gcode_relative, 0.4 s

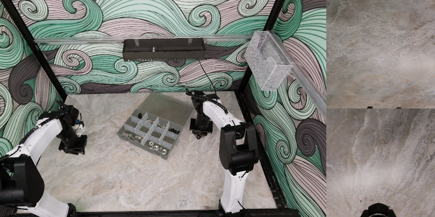R 361 -238 89, 0 0 -100, -21 -98 0, 20. L 271 310 117, -2 0 -100, 4 -100 -1, 25. Camera -131 -66 881, 65 0 -76, -2 -100 -2

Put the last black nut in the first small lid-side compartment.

T1 G91 G1 X-8.6 Y9.2 Z1.0 A0.9 B-0.9 C1.9 S0.0
T2 G91 G1 X0.6 Y0.0 Z0.1 A0.0 B0.0 C0.0 S24.0
